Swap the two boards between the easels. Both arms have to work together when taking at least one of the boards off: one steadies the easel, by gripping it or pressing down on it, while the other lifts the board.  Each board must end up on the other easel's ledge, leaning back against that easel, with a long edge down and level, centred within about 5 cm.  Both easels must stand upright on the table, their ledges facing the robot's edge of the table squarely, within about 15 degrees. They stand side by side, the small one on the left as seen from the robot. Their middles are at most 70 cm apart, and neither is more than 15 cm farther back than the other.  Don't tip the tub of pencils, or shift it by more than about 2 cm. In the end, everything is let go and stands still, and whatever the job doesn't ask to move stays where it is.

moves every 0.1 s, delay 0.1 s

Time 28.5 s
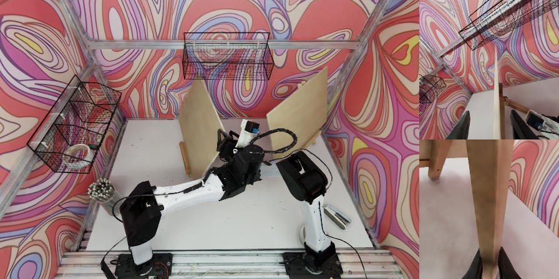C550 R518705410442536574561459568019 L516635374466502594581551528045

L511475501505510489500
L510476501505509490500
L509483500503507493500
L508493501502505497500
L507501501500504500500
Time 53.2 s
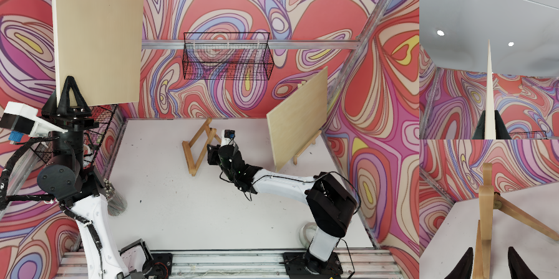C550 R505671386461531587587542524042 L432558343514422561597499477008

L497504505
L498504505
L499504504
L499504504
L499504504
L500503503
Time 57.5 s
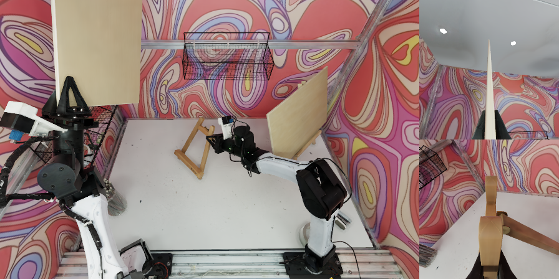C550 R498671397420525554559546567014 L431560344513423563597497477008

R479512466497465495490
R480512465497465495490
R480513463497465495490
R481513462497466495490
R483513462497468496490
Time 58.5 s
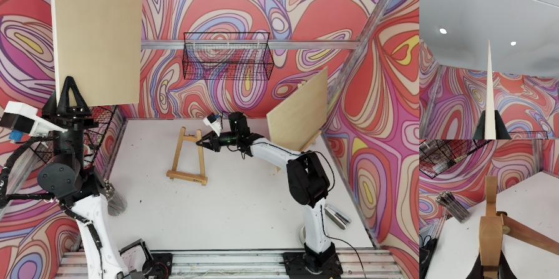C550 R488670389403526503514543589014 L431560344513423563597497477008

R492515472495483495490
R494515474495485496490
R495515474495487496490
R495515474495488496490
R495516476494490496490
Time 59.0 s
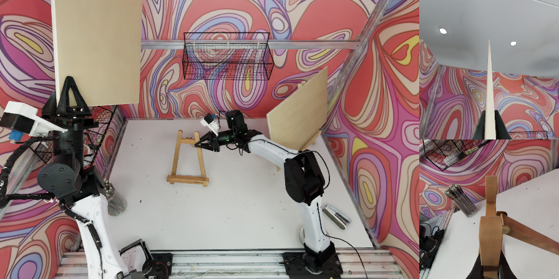C550 R486670386404526493505542591014 L431560344513423563597497477008

R496516478494492496490
R496516479494493496490
R496516479494493496490
R496516480494493495535
R496516480494494495535
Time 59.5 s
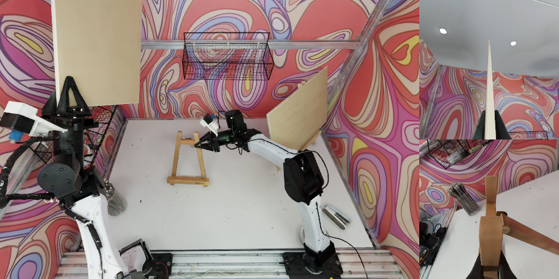C550 R486671385404527490502542591022 L431560344513423563597497477008

R497514483494495496526
R499501490498497499500
R502491498
R503490502502501502500
R503490503502501502500
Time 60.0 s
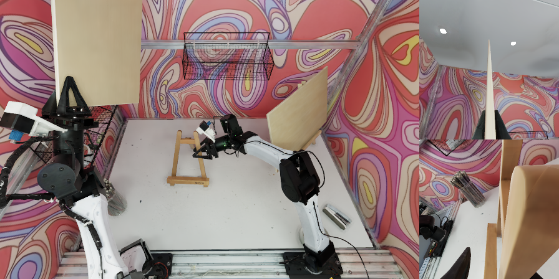C550 R485677380406531482500549587047 L431560344513423563597497477008

R502490503502501502500
R501489502503501502500
R500489501503501502500
R500489501502501502500
R500490501
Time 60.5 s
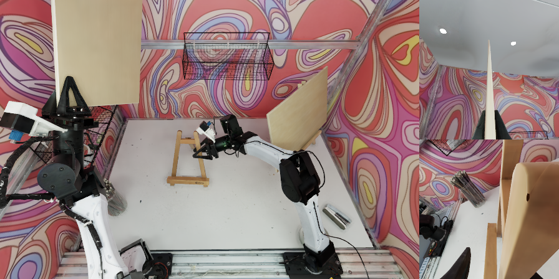C550 R485677380406530483499548588047 L431560344513423563597497477008

R500492501
R500495501
hold
hold
R500502500
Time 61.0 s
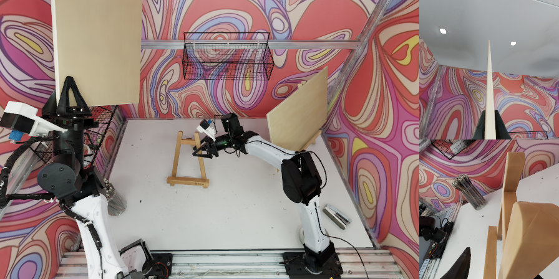C550 R485674380406529484499547588048 L431560344513423563597497477008

R500502500
R500502500
R500502500
R500502500
R501502500
R500502500
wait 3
R501502502
R502502504
R504502508500501499500
R506503511500503499500
R512500514501507500500
R516497516501512500500
R521490516503517499500
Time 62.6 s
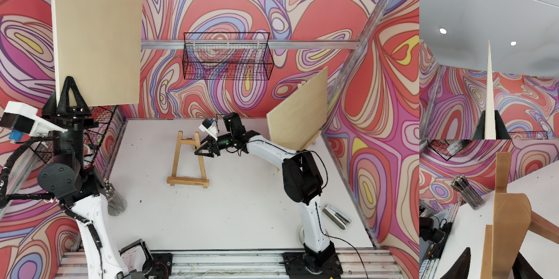C550 R488676382405530488504549587048 L431560344513423563597497477008

R523480518507521499500
R523472520512523498500
R522471523515524497500
R522475525517524495500
R523481526517524493500
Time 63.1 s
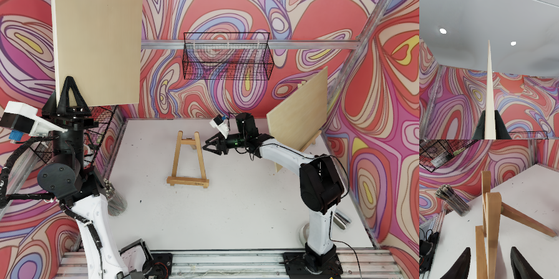C550 R498667386407533515527538588048 L431560344513423563597497477008

R524486526516524492500
R525487525517524491500
R525487525518524491500
R525485524519524490500
R525483525520524490500
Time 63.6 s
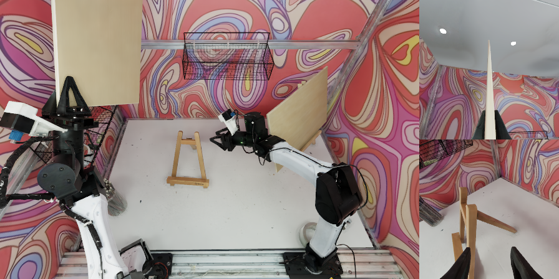C550 R508661392418536545554520582048 L431560344513423563597497477008

R524482523520524490500
R522482521520524490500
R523481520520524490500
R523479520520524490500
R524477520521524490500
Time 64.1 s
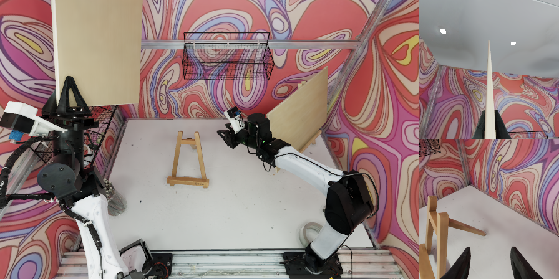C550 R516655397438533571574497567048 L431560344513423563597497477008

R524474520521524490500
R525473518521524490500
R525471517520524491496
R525470515520525491500
R525468514520525491500
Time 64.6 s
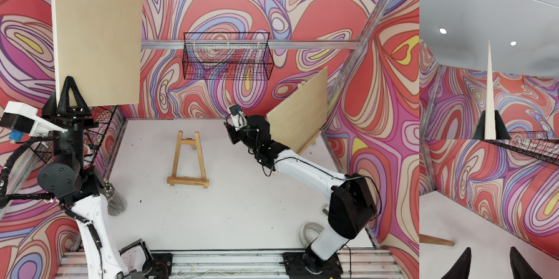C550 R523647402462522590587476543044 L431560344513423563597497477008

R525467512520526492500
R526467511519526492500
R526467511518527492500
R526469510516528493500
R526471509515528493500
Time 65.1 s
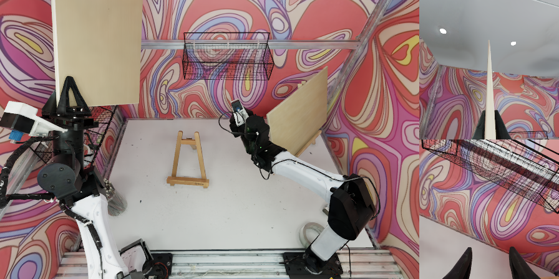C550 R532636405489504599591461512044 L431560344513423563597497477008

R525473507514529494500
R526476505512530494500
R527477503510530496500
R529478501509531497500
R531481498507531498500
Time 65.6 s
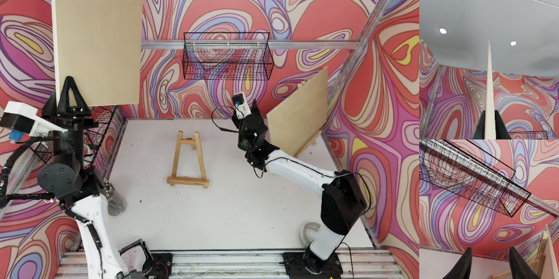C550 R542627406521490597586455477044 L431560344513423563597497477008

R532485496505531499500
R531490494502530500500
R529494494500527501500
R525498495499523502500
R521502497498519502500
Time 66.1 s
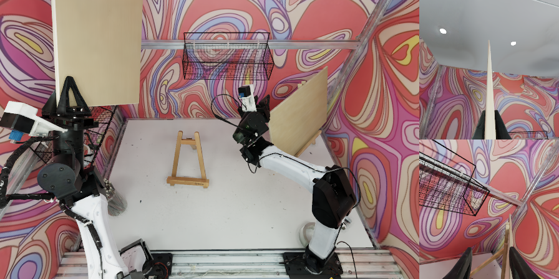C550 R553620403551485585574457448044 L431560344513423563597497477008

R516504498497516502500
R513506500497513501500
R511507501497512501500
R509508502497510501500
R507508503496510501500
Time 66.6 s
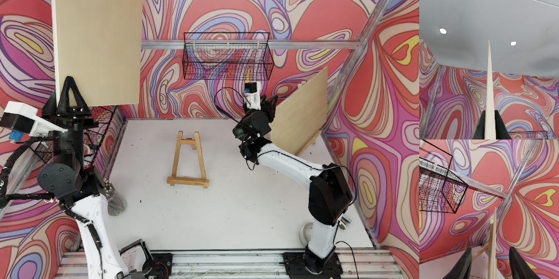C550 R558619401563487577567460438044 L431560344513423563597497477008

R507508503496509501500
R504509504496507500500
R501510504497505499500
R498511505497503499500
R496511506497502499500
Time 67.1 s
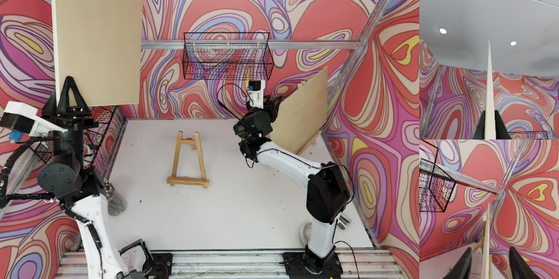C550 R561618400568488572564460434044 L431560344513423563597497477008

R496510507497502499500
R496510507497502498500
R496509506497501498500
R498506503
hold
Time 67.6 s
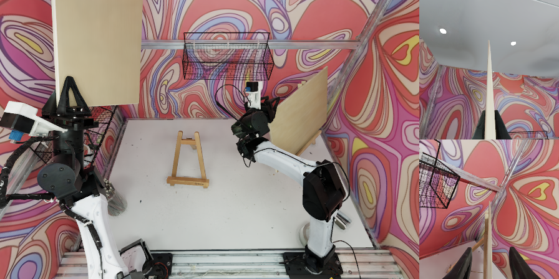C550 R560621402569489572562458434044 L431560344513423563597497477008

hold
hold
R502502500500500501500
R504505499500501502500
R509512498500501504504
R513518496500502505500
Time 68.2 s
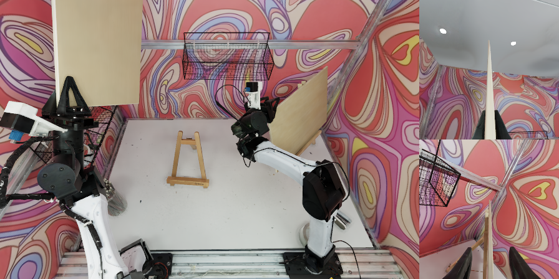C550 R561622402570490571562458434045 L431560344513423563597497477008

R515523494499502506500
R516520492499503507500
R516515491500502508496
R516515492501502507500
R514516493501501505491
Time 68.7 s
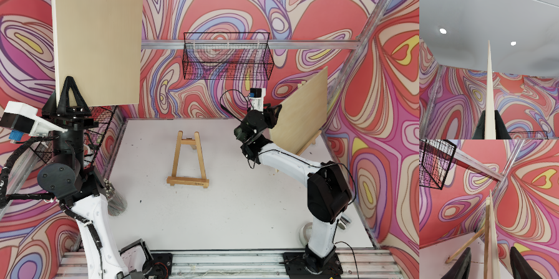C550 R565631402572496569562458433044 L431560344513423563597497477008

R512517493500501504493
R509513494501500503492
R508506493502500503500
R507500493503500503500
R505495494503500503500
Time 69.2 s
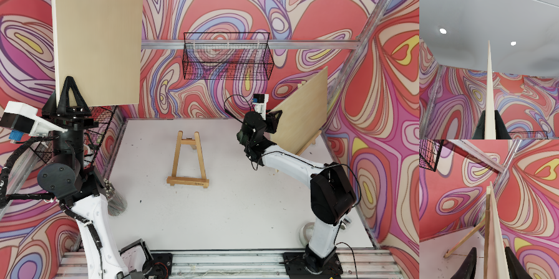C550 R568637402573499568561457434034 L431560344513423563597497477008

R504494494503500503466
R504494494503500503466
R504496495502500502487
R502497497501499501493
R502497497501500501493
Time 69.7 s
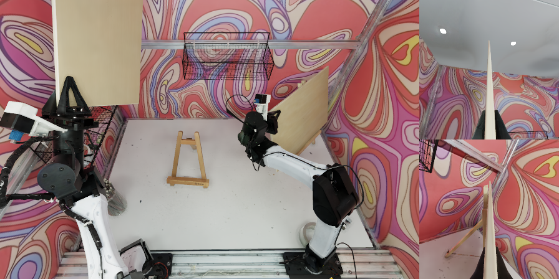C550 R569637400573499569562460433008 L431560344513423563597497477008

R501497498501500500493
R501496499
R500494499
R499489499
R498484499501500501493
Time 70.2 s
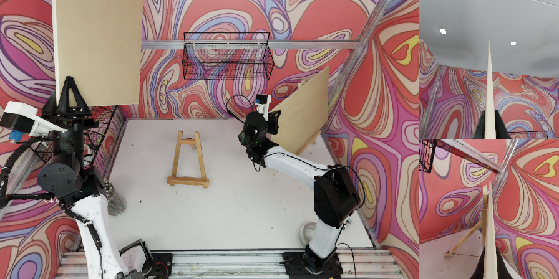C550 R569636400573499569563460433008 L431560344513423563597497477008

R499477495502500502493
R501470490503500503493
R505463482505500504493
R509458474507501505493
R510456469508500507493
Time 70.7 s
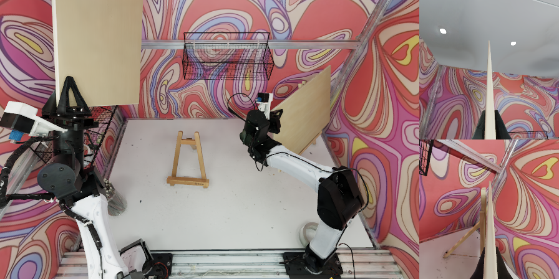C550 R571631397573499568562461432008 L431560344513423563597497477008

R509460466507498506493
R508463467506495504493
R507464469506492502493
R506460471506487500493
R504454472508483498493
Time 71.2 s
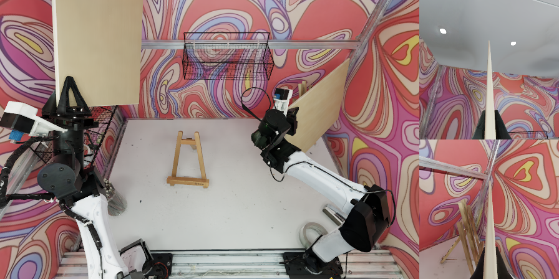C550 R577616382572498569566471430008 L431560344513423563597497477008

R503449473511479497493
R501448474512476495493
R499449475514474493493
R496450476516473491493
R492452476518472489493
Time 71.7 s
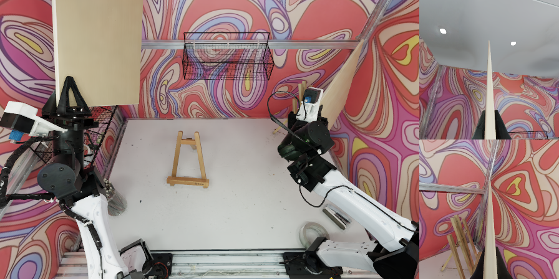C550 R586600367559489580577479440008 L431560344513423563597497477008

R488453476520471488493
R484455476522470488493
R483454475524470488493
R480458477524471488493
R478461478523473488493
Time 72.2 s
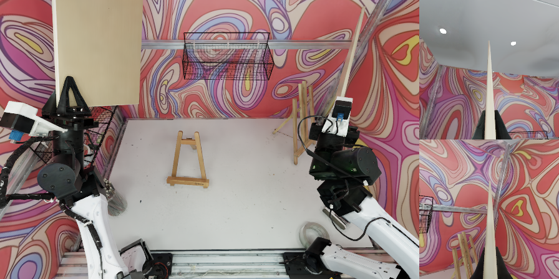C550 R589590356536469588588481457008 L431560344513423563597497477008

R476467484519477490493
R475472488516480491493
R477476493513484494493
R480479495511487495493
R484480495511490497493
